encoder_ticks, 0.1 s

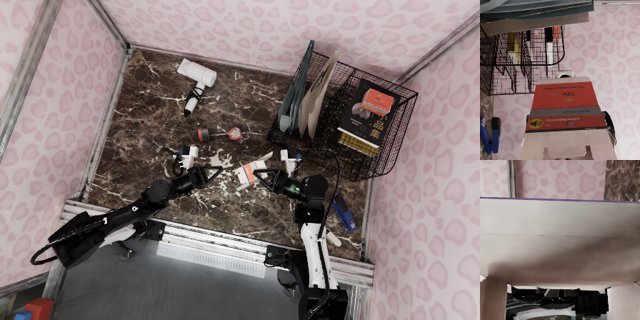R joints 8 71 35 23 -71 75, 267 -107 237, 18 98 -9, 2 -9 -100, 82. L joints -41 76 21 60 15 -91, 260 20 225, 56 -83 7, -3 7 100, 0. Camera 159 -73 1068, 17 4 -98, 20 -98 0
2139,2851,2442,2312,1240,2902,82,1580,2908,2285,2731,2217,1016,0

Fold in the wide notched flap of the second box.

2139,2849,2443,2316,1231,2907,71,1579,2904,2283,2735,2217,1013,0
